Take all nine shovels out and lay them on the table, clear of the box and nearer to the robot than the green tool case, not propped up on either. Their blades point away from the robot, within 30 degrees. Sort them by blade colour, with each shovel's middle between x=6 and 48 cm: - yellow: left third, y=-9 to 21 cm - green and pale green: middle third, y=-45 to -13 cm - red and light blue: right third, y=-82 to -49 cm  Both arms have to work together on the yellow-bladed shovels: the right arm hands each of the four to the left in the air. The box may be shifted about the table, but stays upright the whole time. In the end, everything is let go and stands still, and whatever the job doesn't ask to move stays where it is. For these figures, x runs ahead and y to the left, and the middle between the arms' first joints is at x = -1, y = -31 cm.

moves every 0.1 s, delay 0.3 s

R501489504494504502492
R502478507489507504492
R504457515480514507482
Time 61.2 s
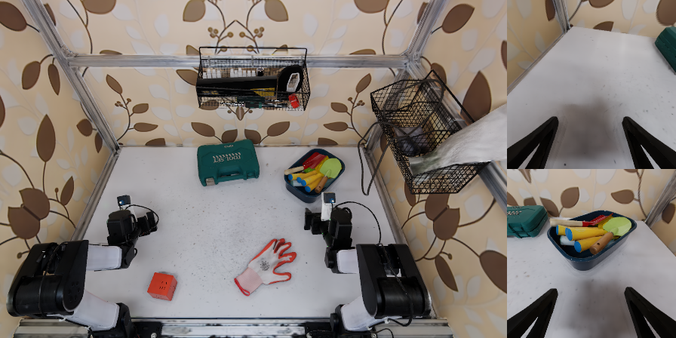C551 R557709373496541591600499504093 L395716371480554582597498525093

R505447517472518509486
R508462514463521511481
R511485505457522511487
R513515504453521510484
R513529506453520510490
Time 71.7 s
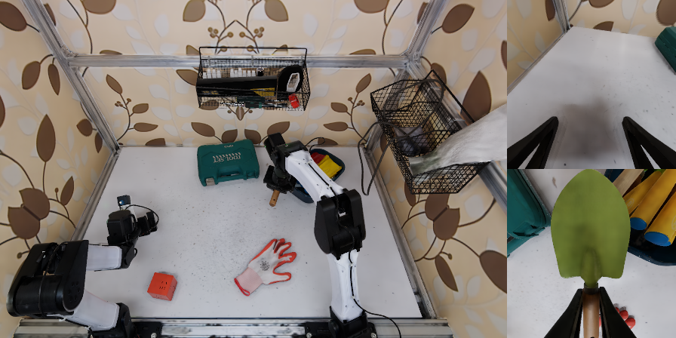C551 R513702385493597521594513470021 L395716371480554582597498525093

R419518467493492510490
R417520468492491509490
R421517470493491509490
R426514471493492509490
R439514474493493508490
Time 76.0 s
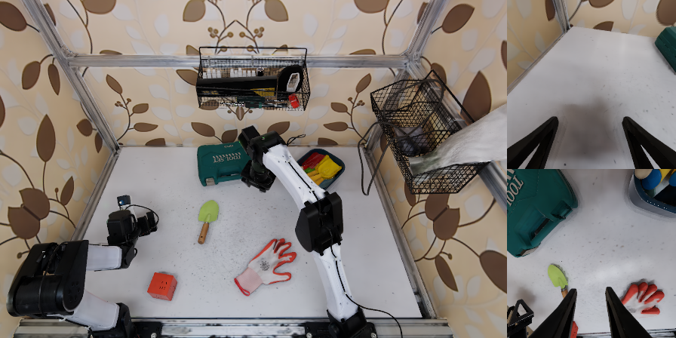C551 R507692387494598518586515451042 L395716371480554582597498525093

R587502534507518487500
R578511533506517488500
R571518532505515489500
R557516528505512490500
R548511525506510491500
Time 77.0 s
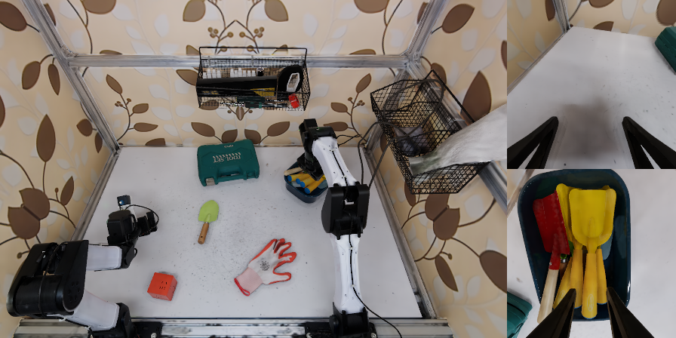C551 R555702406520596521563504422042 L395716371480554582597498525093

R511492505503502496500
R512493504503502496500
R511493502502502496500
R510493502502502497500
R508494502
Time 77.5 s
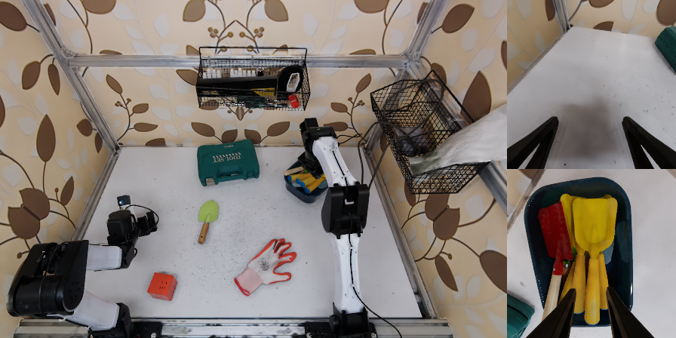C551 R556702407521595523563505422042 L395716371480554582597498525093

R505494502
R502495501
R500497500
R499498499
R499499499
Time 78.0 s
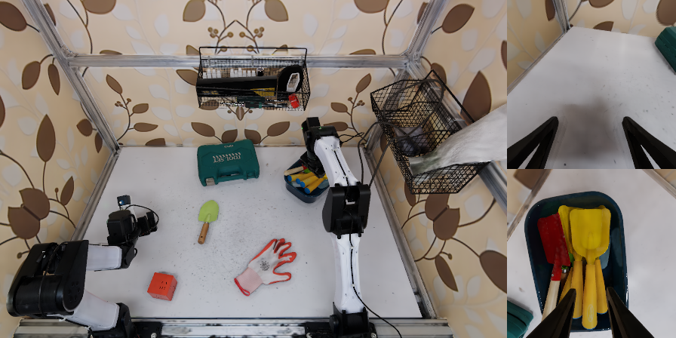C551 R559701408524594524561505421042 L395716371480554582597498525093

R499499499
hold
hold
R499499499
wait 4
R500504500499500498485
R502508501498501497485
R503511502497501495491
R505514502497502495500
R505518503496501495500
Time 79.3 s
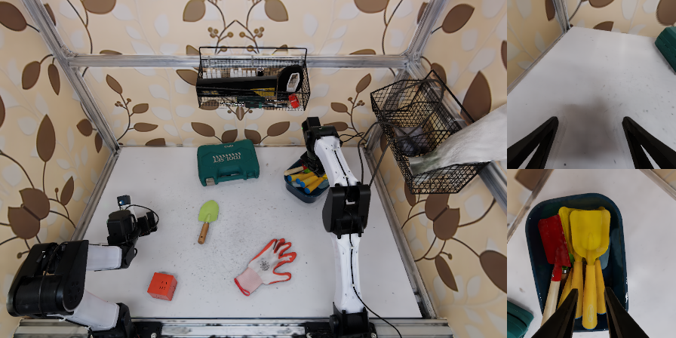C551 R559701408525594524561504421028 L395716371480554582597498525093

R504522501496501497500
R504522502496501497500
R504521502497500498500
R504520502497500498500
R503520502497500498500
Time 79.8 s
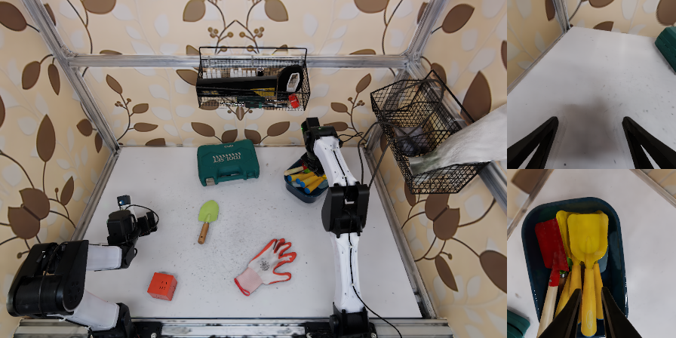C551 R560702409527593524561502420028 L395716371480554582597498525093

R502517502497500498500
R501516501497500498500
R502516501497500498500
R502516501497500498500
R502515500497500499500
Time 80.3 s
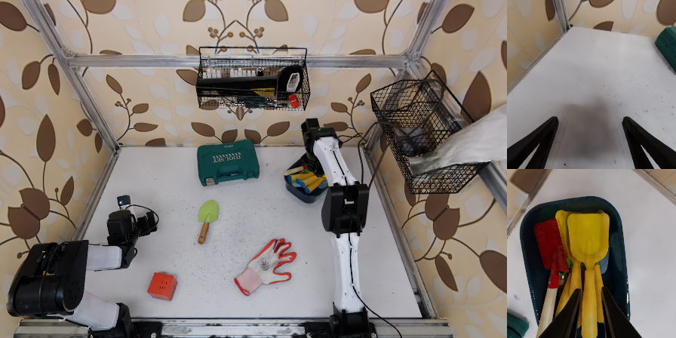C551 R560703409527593524561502420028 L395716371480554582597498525093

R501509500
R501503500
hold
hold
hold
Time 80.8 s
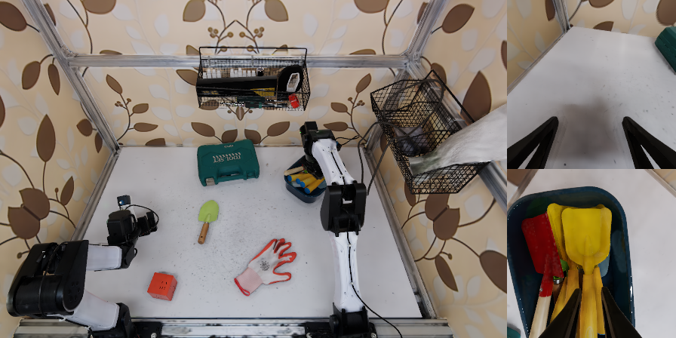C551 R560707409528594521560499420028 L395716371480554582597498525093

R500502501
R501505501
R502508502
R503511502
R503509502
R504510502
R504511502
R504510501
